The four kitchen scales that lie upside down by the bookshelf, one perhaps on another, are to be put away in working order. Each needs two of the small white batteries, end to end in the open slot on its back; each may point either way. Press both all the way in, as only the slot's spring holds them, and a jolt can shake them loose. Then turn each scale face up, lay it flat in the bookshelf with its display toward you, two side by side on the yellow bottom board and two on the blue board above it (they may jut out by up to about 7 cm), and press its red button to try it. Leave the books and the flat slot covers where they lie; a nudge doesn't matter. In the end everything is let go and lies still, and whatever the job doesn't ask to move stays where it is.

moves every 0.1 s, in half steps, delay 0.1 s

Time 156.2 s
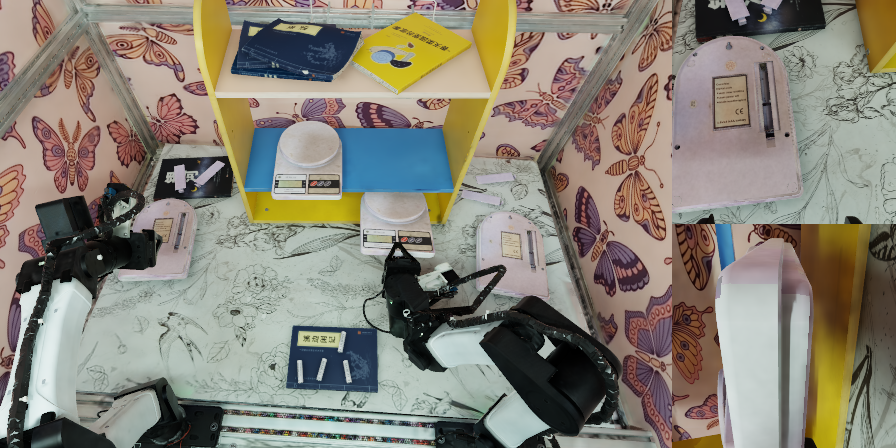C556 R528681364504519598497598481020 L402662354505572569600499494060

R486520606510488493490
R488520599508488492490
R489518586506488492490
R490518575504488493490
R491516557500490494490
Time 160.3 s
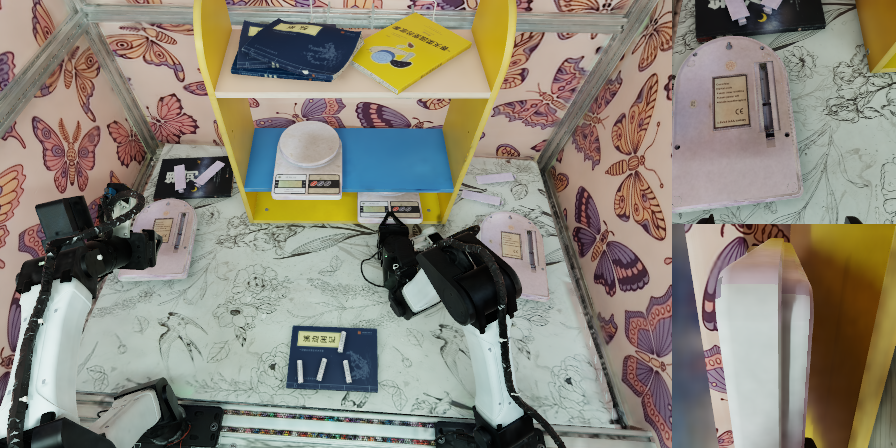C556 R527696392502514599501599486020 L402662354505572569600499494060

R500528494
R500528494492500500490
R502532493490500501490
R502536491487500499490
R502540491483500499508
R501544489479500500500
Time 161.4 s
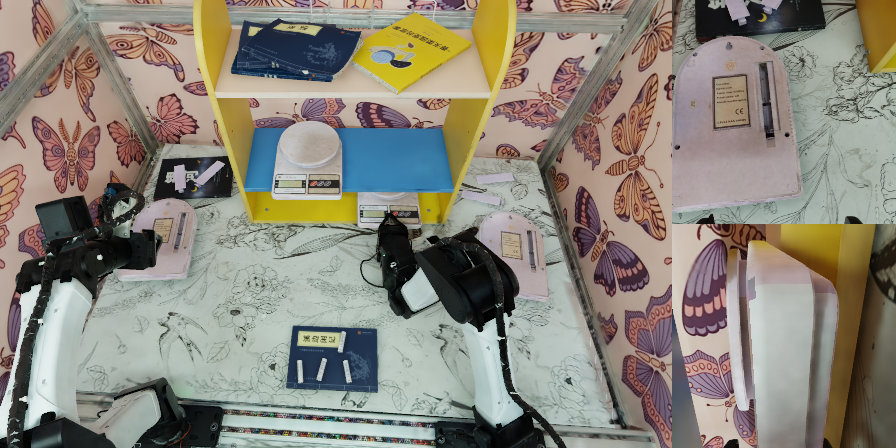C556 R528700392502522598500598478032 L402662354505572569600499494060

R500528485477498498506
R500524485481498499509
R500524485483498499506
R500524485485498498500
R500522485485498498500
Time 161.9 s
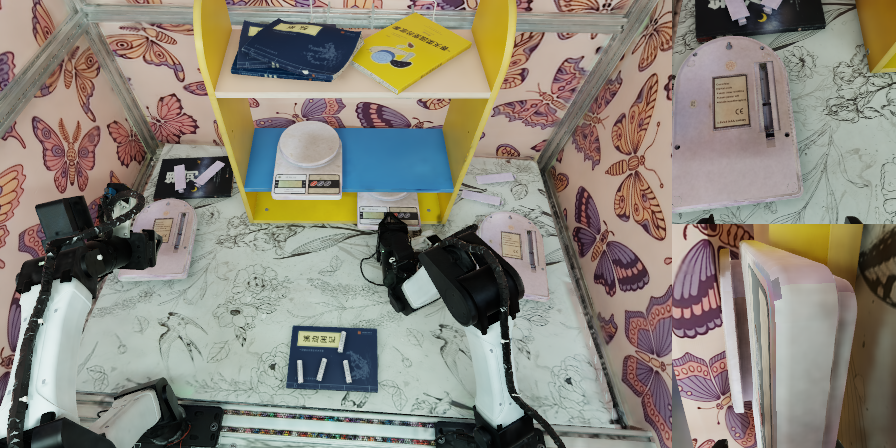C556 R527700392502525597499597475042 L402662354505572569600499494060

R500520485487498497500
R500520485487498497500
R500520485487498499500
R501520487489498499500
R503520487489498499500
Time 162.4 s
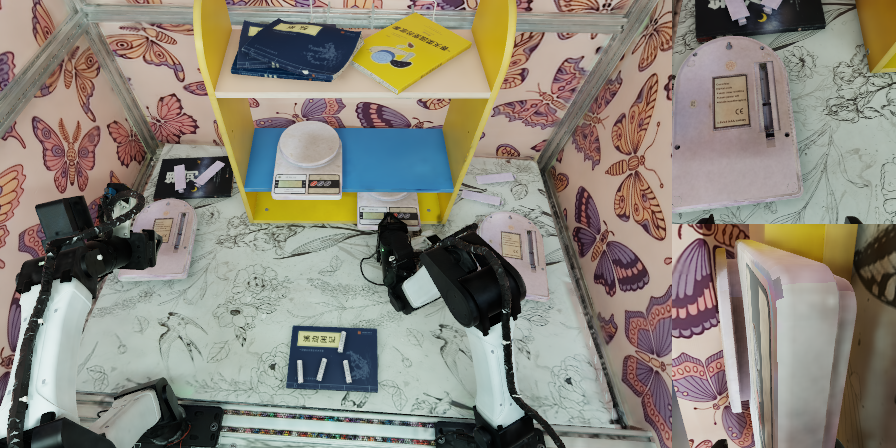C556 R527700392502527596499596473042 L402662354505572569600499494060

R503520489491500496500
R503516489493500498500
R504510493
R503508495
R501508496
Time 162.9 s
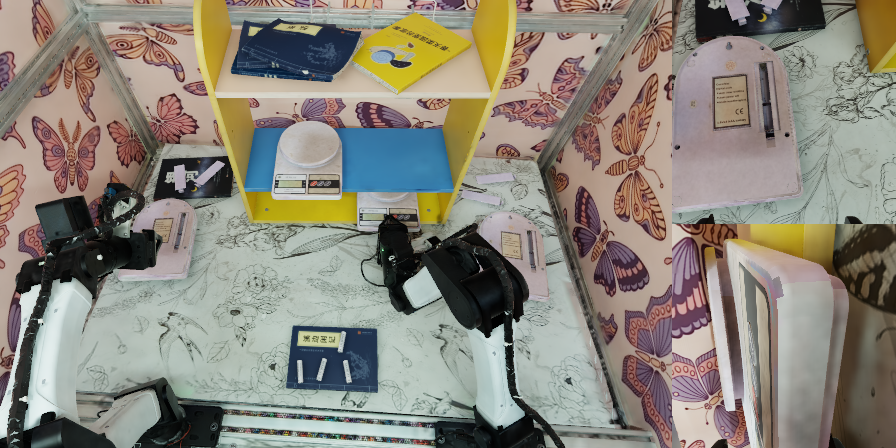C556 R527702391501530595499595470042 L402662354505572569600499494060

R501508498
R501508498
R502506499
R501506498
R501506498
R502506499
R500504500
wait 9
R503500495
R504498491
R503496474500502500500
R505492459
R503482443501506502500
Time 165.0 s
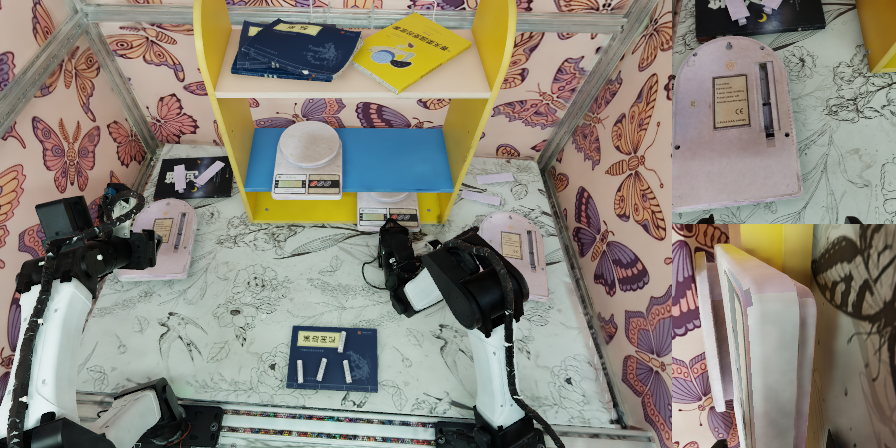C556 R529703388502531595500595469042 L402662354505572569600499494060

R497478430497504503500
R493470431493504504500
R495464437488504508500
R498464455479502508460
R500472465471500506460
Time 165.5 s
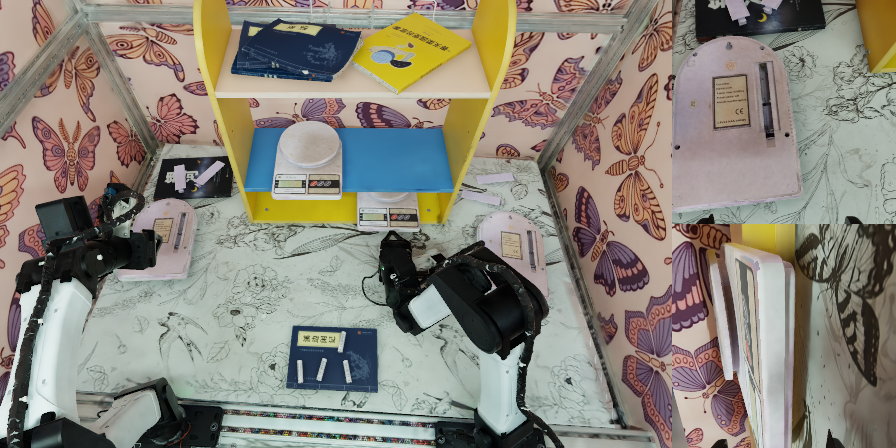C556 R527697376502535594497594465022 L402662354505572569600499494060

R505486482461498503478
R503494497454496500500
R499498519452494499500
R505502526451494495500
R507512525455494494500
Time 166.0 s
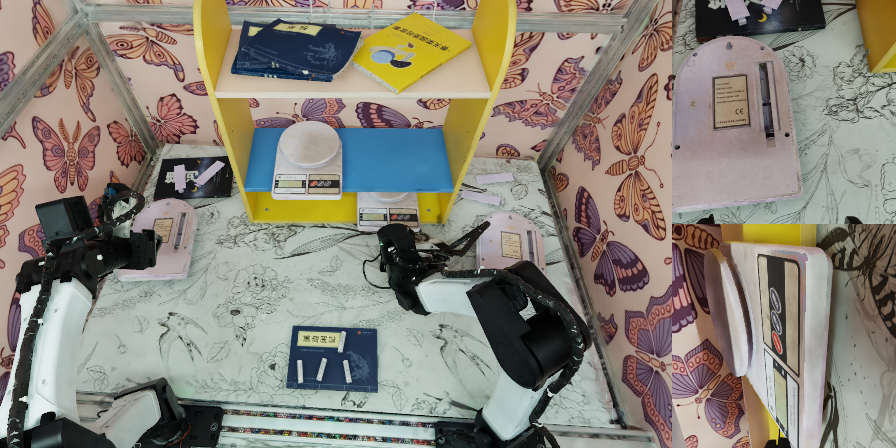C556 R528690380502551586496586449000 L402662354505572569600499494060

R506522523459492493500
R507538517465494495500
R506544515472494495500
R505536505481494497500
R501520504489496497500
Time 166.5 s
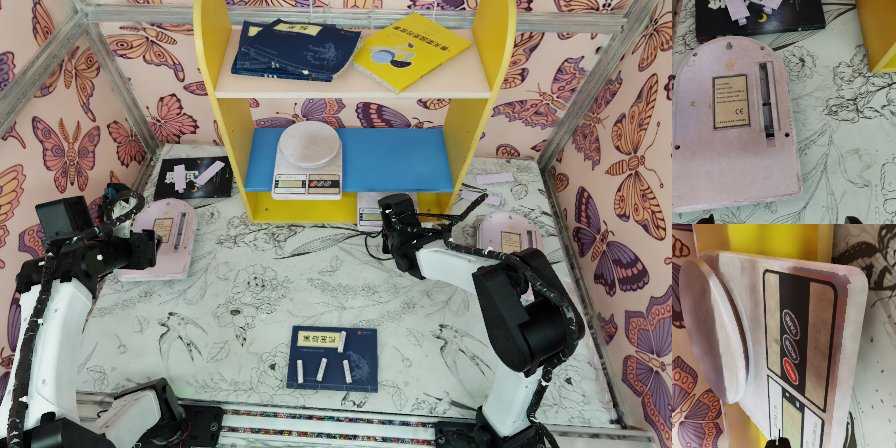C556 R529693387503563577497577437000 L402662354505572569600499494060

R498508501493496498500
R496504501496496499500
R496502501496496499500
R498502501496496499500
R498504501496496499500
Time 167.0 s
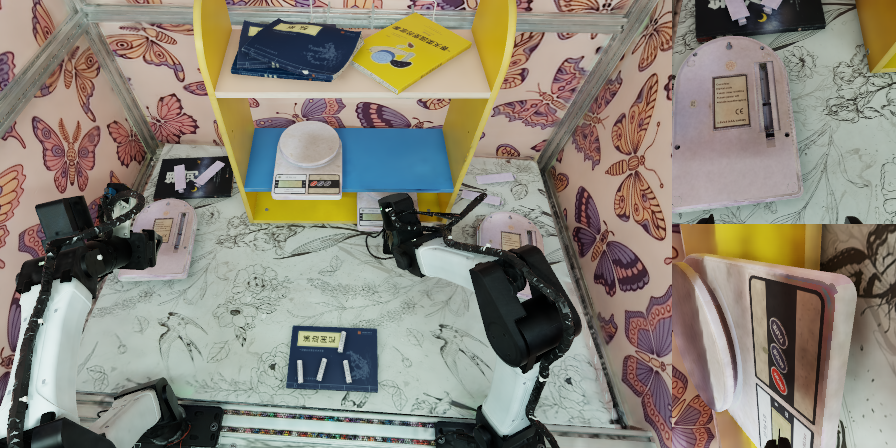C556 R529694387503564577498577436000 L402662354505572569600499494060

hold
hold
hold
hold
hold
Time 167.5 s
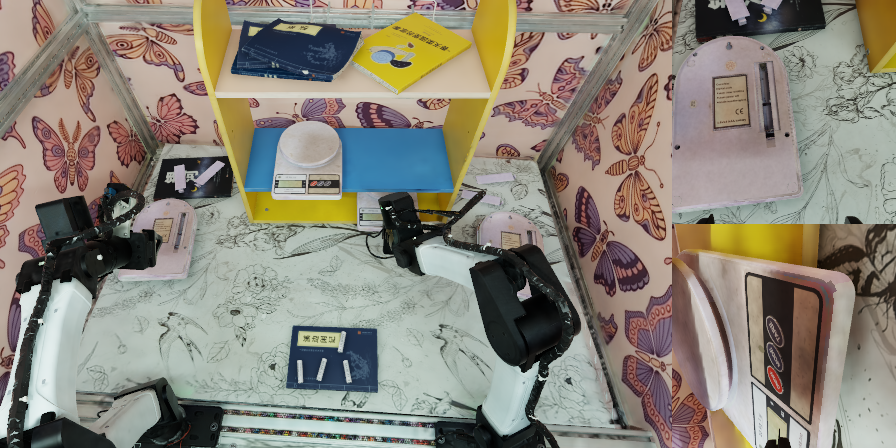C556 R529694387502566575499575434000 L402662354505572569600499494060

hold
R499498504
R500500508
R502502514
R503506520500498500500
R506510528
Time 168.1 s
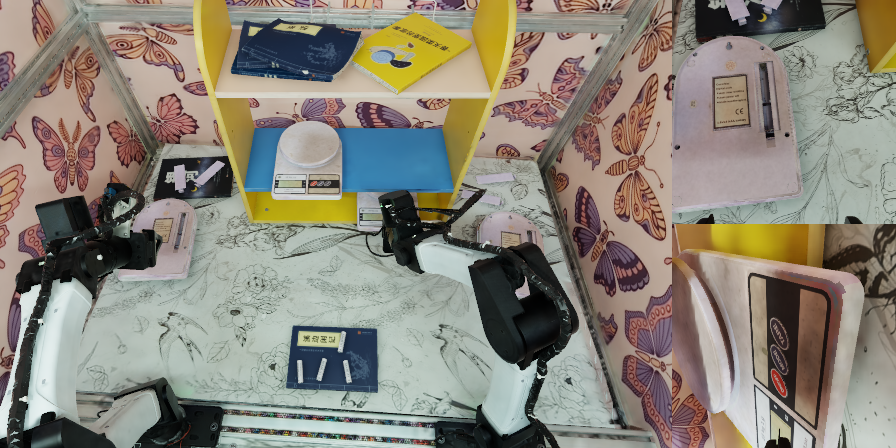C556 R529695389502566575499575434000 L402662354505572569600499494060

R507510531
R506510529
R504508528
R500508521504500501500
R499508517507500502500
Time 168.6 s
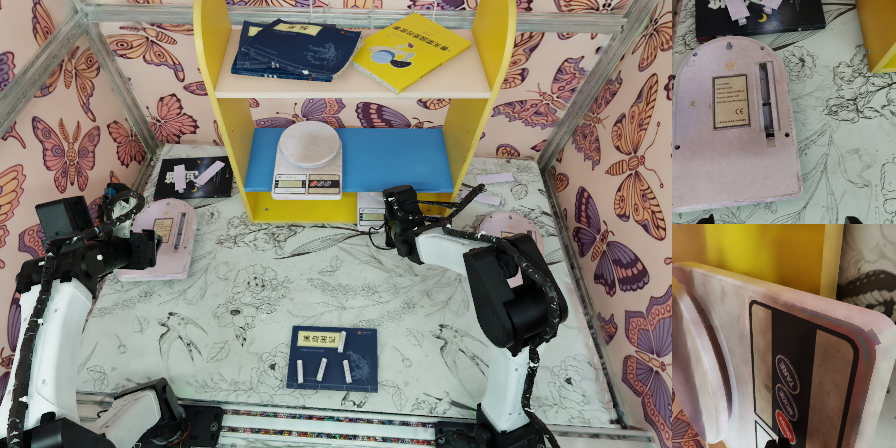C556 R531698394502567574500574433000 L402662354505572569600499494060

R496508509507500502500
R498508507507500502500
R499510502505500503500
R499516498
R502520493
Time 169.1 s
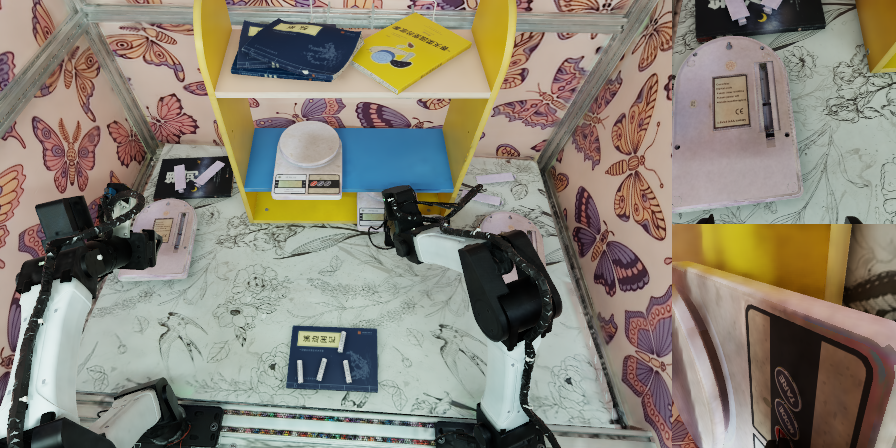C556 R531699395501566576499576434000 L402662354505572569600499494060

R503524489
R504526486
R504528484
R506528484
R506528484
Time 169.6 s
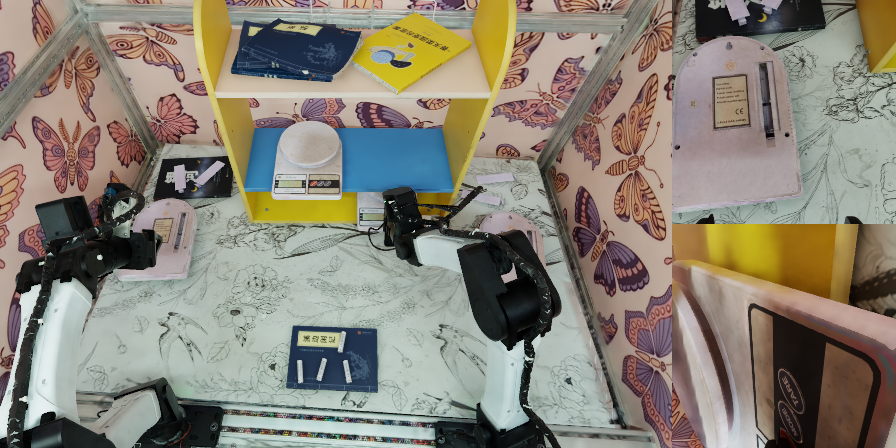C556 R531699395501564577498577437000 L402662354505572569600499494060

R506528484493500498500
R506526484493500498500
R506526484493500498500
R506526484493500498500
R504524486493500498500
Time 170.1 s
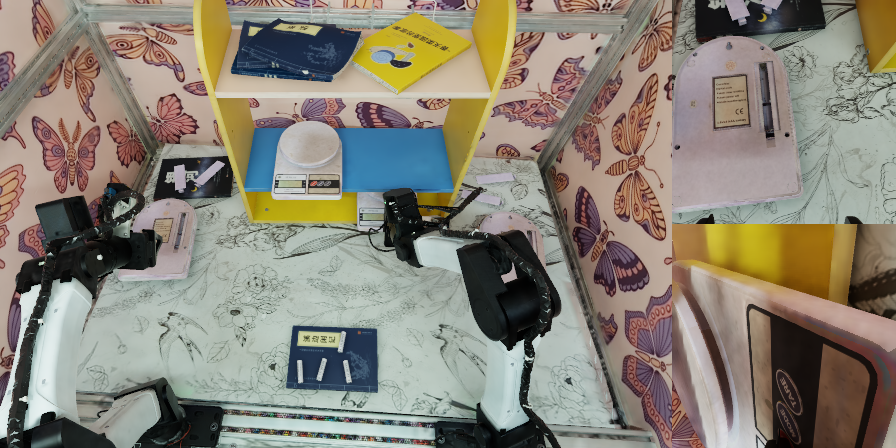C556 R531700395500563578498578437000 L402662354505572569600499494060

R504524486491500496500
R504524486491500496500
R504524486491500496500
R504524486491500496500
R504524486491500496500
R504522486491500496500
R504522486491500496500
R504522486491500496500
R505520488493500496500
R503518489493500498500
R503518489493500498500
R503518489493500498500
R503518489493500498500
R503518489493500498500
R503518489493500498500
R503518489493500498500
R503518489493500498500
R503518489493500498500
R503518489493500498500
R504516491493500498500 L510510491491494496476
R504514491493500498500 L522520481483488492476
